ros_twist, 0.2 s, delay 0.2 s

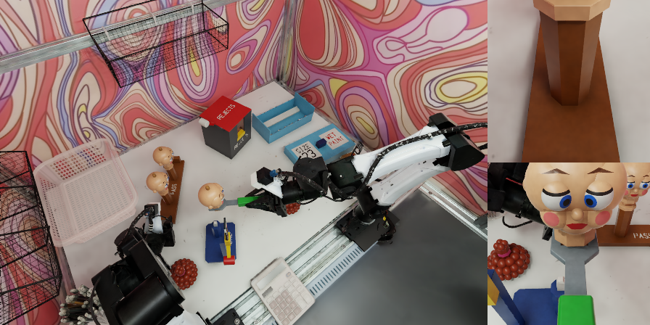R 193 31 199, 51 78 -37, 83 -55 -2, 20. L 373 248 31, 72 -51 -46, -57 -82 1, 36. Camera -49 218 805, 48 -33 -81, -59 -81 -1

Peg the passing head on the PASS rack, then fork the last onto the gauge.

right_twist: {linear: {x: -0.006, y: -0.006, z: -0.143}, angular: {x: -0.11, y: 0.06, z: -0.02}}
right_gripper: {position: 0.000}
left_twist: {linear: {x: 0.000, y: 0.000, z: 0.000}, angular: {x: 0.00, y: 0.00, z: 0.00}}
left_gripper: {position: 0.000}
